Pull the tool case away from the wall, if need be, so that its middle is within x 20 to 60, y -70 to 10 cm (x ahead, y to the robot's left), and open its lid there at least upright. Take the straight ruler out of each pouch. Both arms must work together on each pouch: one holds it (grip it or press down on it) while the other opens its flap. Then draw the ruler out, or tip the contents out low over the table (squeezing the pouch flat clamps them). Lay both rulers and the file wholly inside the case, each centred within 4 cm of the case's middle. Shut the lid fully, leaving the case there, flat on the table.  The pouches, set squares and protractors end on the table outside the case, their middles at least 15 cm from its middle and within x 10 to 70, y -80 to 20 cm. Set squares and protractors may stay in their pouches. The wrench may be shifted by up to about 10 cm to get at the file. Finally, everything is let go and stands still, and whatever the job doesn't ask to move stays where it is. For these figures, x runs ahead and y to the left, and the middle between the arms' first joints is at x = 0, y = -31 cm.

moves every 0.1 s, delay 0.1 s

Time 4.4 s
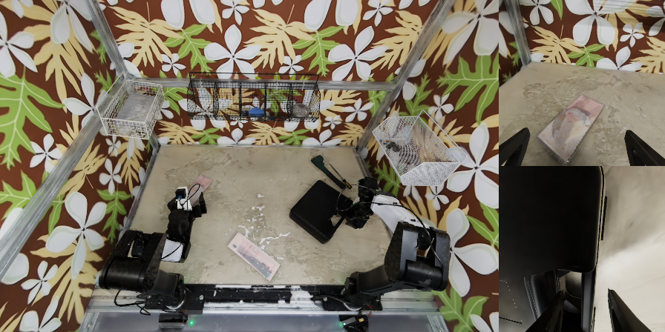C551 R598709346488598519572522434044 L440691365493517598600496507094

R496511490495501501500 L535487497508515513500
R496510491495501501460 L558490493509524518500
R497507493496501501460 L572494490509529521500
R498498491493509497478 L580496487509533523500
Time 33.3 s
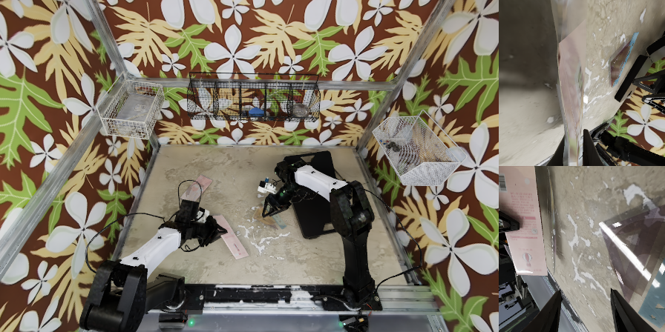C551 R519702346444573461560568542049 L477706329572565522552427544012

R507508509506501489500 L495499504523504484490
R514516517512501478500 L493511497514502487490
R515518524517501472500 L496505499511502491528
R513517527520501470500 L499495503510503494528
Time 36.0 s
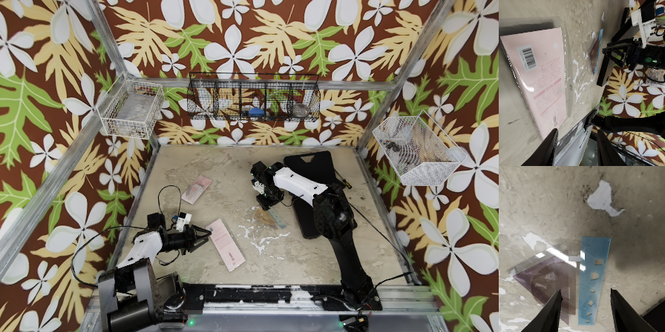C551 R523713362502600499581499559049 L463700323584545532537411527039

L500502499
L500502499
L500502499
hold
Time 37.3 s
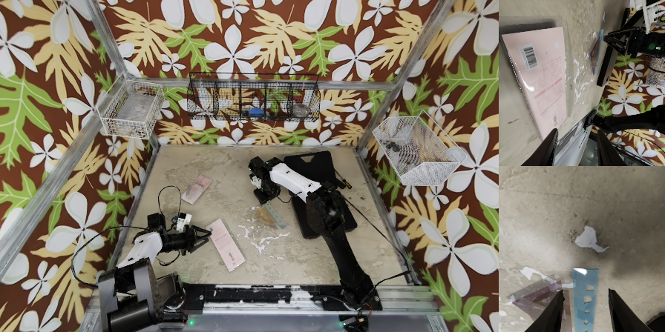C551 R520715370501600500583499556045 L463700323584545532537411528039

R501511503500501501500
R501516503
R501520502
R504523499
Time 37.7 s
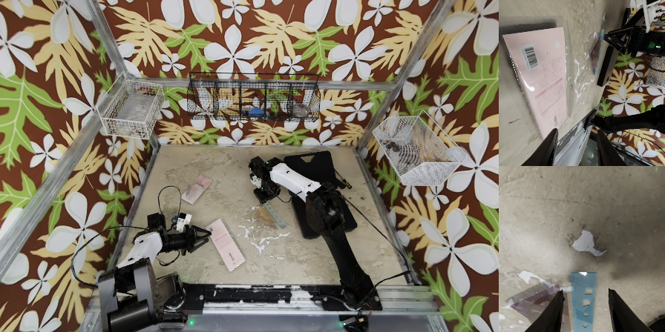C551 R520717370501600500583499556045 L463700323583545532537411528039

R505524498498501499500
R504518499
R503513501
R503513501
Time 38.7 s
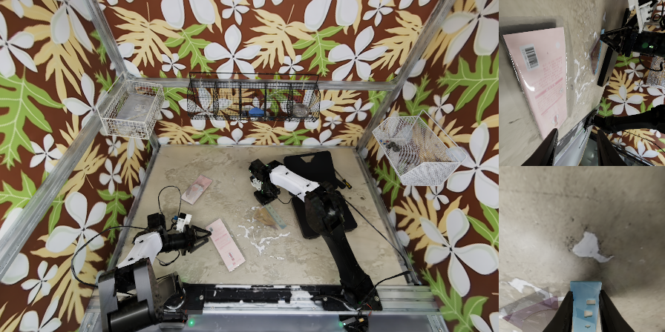C551 R520719369500600499583500556026 L463700323583545532537411528039

R504513501499501499474
R504513500499501499474
R508501495497501498490
R511489491495501496490
R511476494496501497490
R512463497498501499490
R512460501501501501490
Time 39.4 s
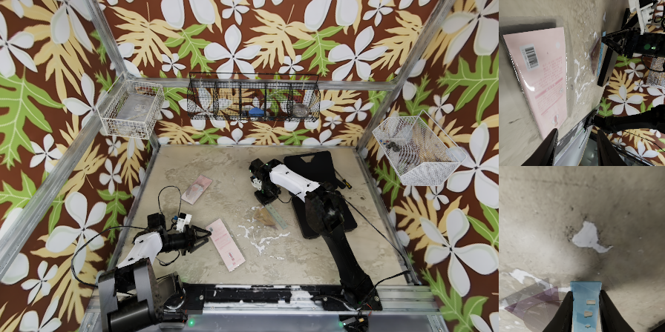C551 R521717368502600497583500555026 L463700323583545532537411528039

R514461501
R511465501
R506467502504500503490
R504473501504499503490
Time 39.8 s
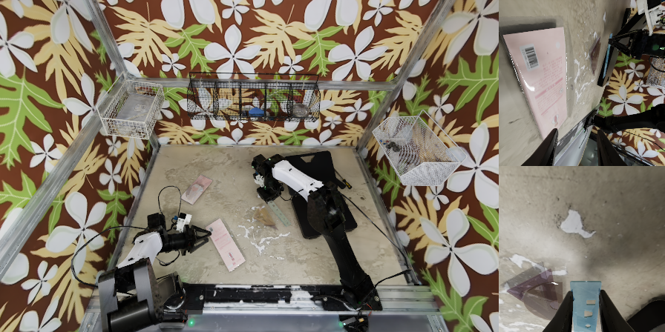C551 R524712369503600495584500554026 L463700323583545532537411528039

R503476500503499502490
R503480499503499502490
R504482499
R503483500503499502490
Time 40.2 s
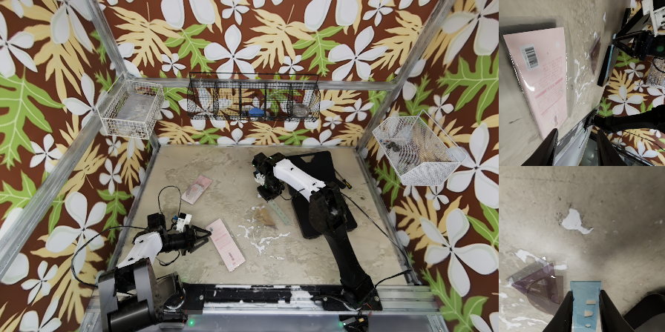C551 R524710369502600497584500554026 L463700323583545532537411528039

R502488501
R502497501
R501504499
R501505499
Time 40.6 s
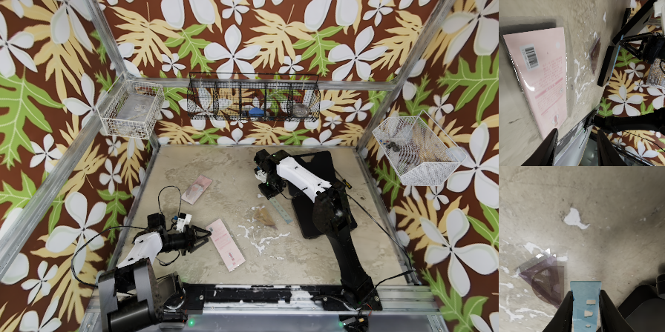C551 R525705369500600500584500554026 L463700323583545532537411528039

R500504500
R500503500
R500503500
R500503500
R499502501
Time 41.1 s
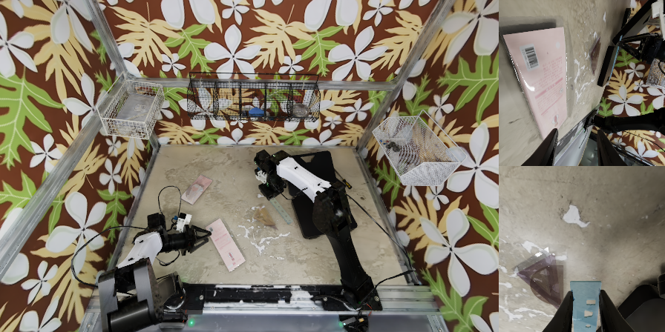C551 R525705369501600499584500554026 L463700323583545532537411528039

R499502501
R499501501
hold
hold
R499501501
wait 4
R510501501501484501490 L494505507499507510500
R521501502503467501490 L487511515499514520500
R539500495503458501490 L481509531500520528505
R550490492504455502490 L479506539502523531505
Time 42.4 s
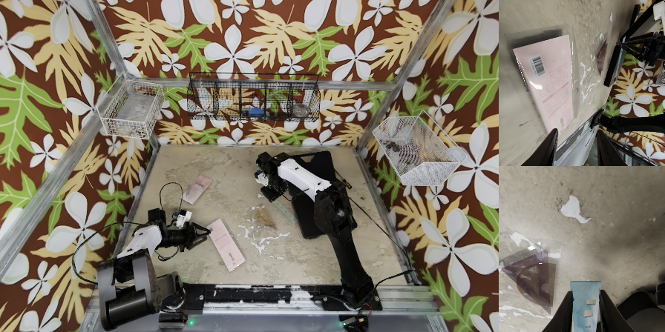C551 R530709368502600496574501567026 L461701327581553526548416526040

R552481492505454503490 L478505542502525532506
R551480493506453504490 L477506542501525532500
R550486492505455503490 L476509541500525532505
R551492489504457502490 L476510540500525532500
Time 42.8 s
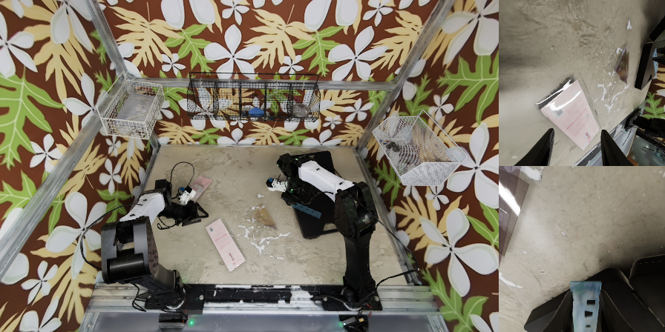C551 R548707364502600497542502591026 L455701344565575512575434505047

R544497494505466502490 L475513540500525533500
R536500498507473502490 L474514541499525533500
R522511499505482502490 L474516541499525534506
R512522497503488501490 L473517542499525534506
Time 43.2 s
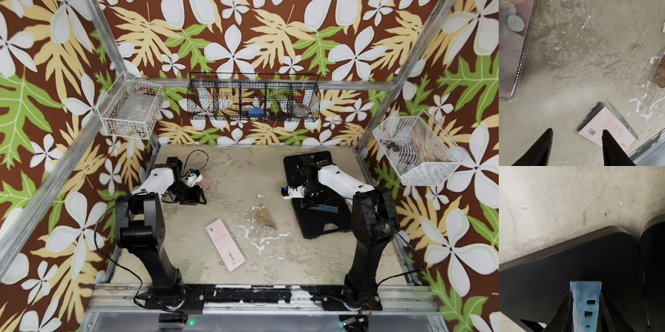C551 R564708361501600499515500599026 L449703362541591503590460482051

R504526494500493501490 L476518543500524532506
R502526491499496500490 L478518545500523530500
R501517494 L484516539500518524500
R501512495 L490515533500514519500
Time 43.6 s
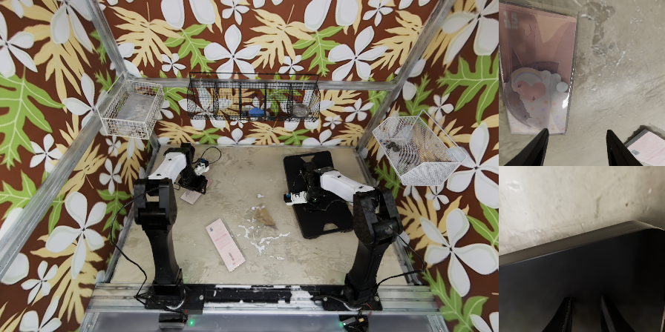C551 R566715360501600500508500600026 L444707379513599500591488459057

R500506496499499500514 L493511516499509513500
R500505495498499500514 L495507506498505508500
R501505493497499500512 L496505499497502505500
R501505493 L497504500497501504500
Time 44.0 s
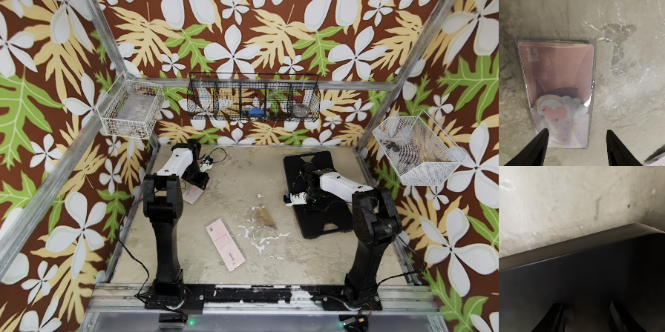C551 R566716360501600501507499600038 L442709385502600501587499451057

R501504493 L498505500498501503500
R500503495 L499506500498501502500
R502487488495500499500 L500506499
R504472481492501498500 L501504499
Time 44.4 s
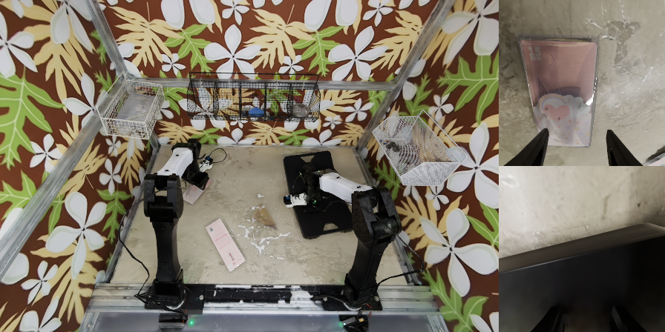C551 R566717359502600499507501600038 L442710385500600500587499450057

R496455485493502502500
R486440494497504507500
R480444501496512514500 L500498501
R478453500491519518500
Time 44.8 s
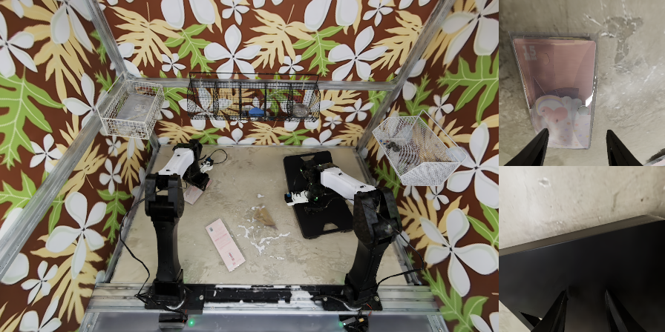C551 R566708357501600493508507599038 L442710384500600499587499450057

R478467498485524522500
R479477498481528523500
R476483498478529525500
R472482499477529525500
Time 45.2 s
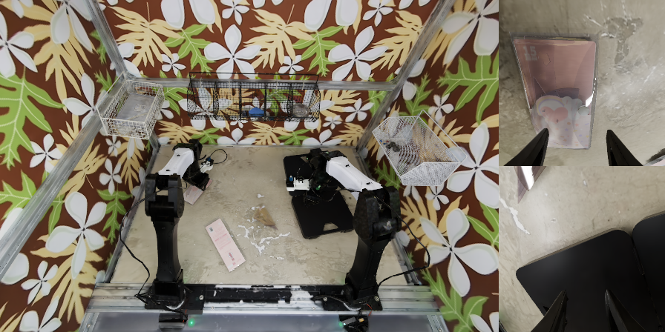C551 R561699360480597486526519595038 L442710385500600499587499450057

R469475502477530526506
R468470505476531526506
R465465510475531525505
R463461515474531525500
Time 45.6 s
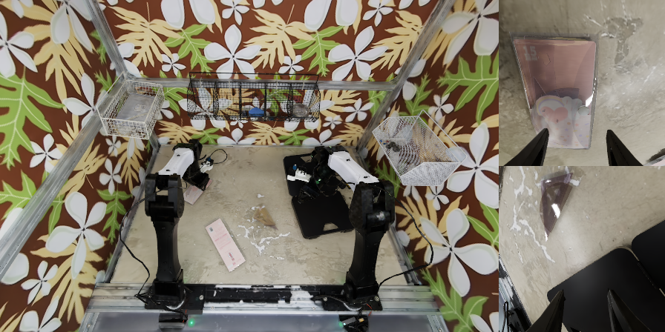C551 R554696363454586477544544578044 L442710385500600499587499450057

R461457522474531525500
R461454526474531525500
R463453529476529524500
R464453530478527524500
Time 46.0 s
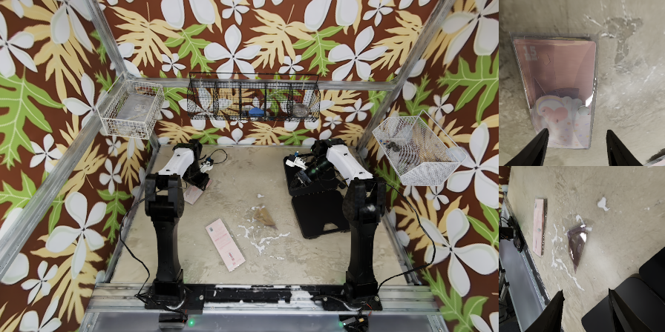C551 R544687372431569478551568553045 L442710385500600499587499450057

R470460522482521520500
R475466515485515517500
R483475510491509512500
R488482507495506508500
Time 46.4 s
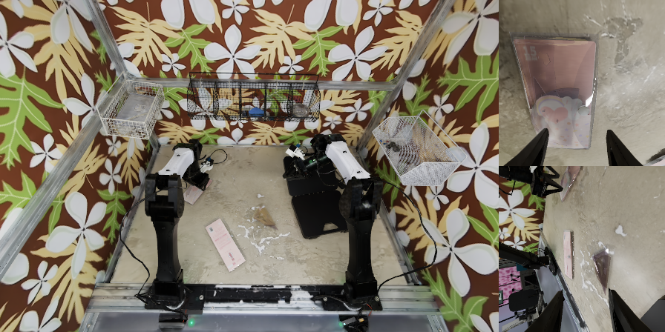C551 R538678379417554484548583530045 L442710385500600499587499450057

R491487504498503506500
R492489503499502505500
R493489502500501505500
R493489502500501505500
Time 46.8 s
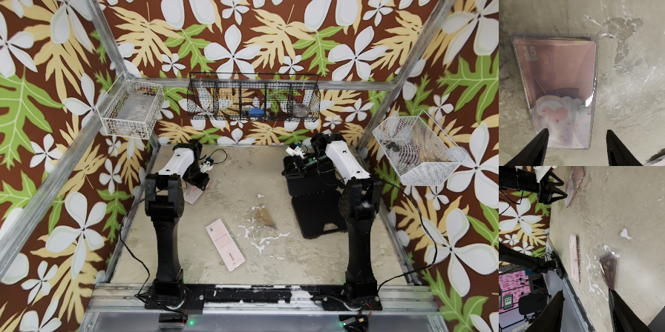C551 R537677379416552484547584526045 L442710385500600499587499450058

R494491502501500504500
R496493502
R498496501
hold
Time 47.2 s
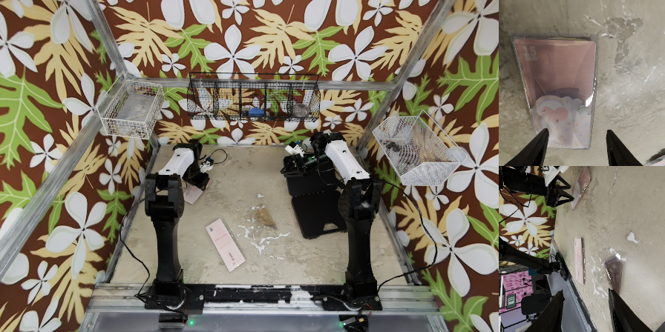C551 R535675380414549485544586527045 L442710385500600499587499450058

hold
R501502500
R501502500
hold
hold
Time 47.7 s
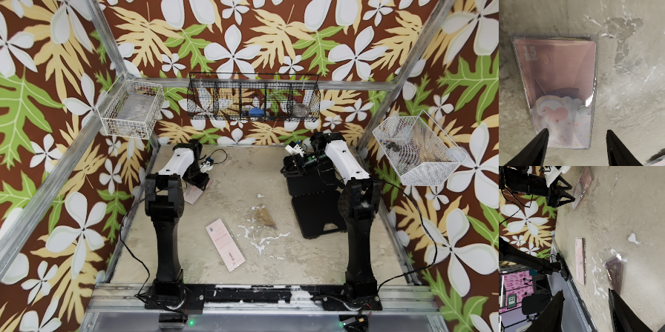C551 R535675380414549485544586527045 L442710385500600499587499450058

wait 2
L504501502501499500500
L508503504502498500500
L507508504
L506513503
L503518501
L501520500
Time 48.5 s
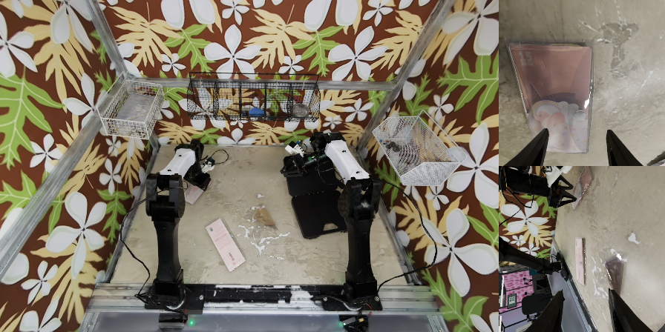C551 R535675380414549485544586527045 L443712385500600500586500450058

L501522499499498500500
L501522497
L501519498
L501516498498498500500
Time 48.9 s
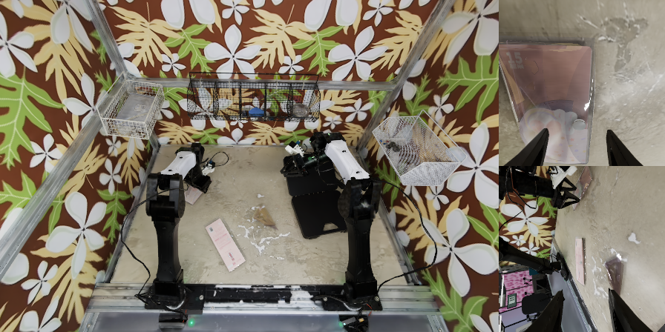C551 R535675380414549485544586527045 L443716384500600500586500450058

L501510501
L501509500
L501510500
L501510500
L501509500499498500460
